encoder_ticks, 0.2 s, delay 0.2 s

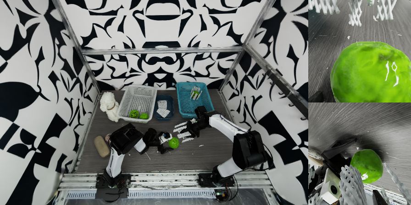R joints 14 90 59 -54 -41 45, 250 -130 108, -8 65 -75, -50 -68 -53, 32. L joints -42 118 34 58 36 15, 228 -51 13, 11 -92 -39, -99 -13 3, 87. Camera -127 63 907, 63 0 -78, -1 -100 0
2202,3072,2725,1436,1582,2558,32,1565,3388,2433,2703,2461,2218,87

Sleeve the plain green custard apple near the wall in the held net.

2329,3065,2843,1326,1757,2555,33,1640,3259,2339,2674,2531,2253,88
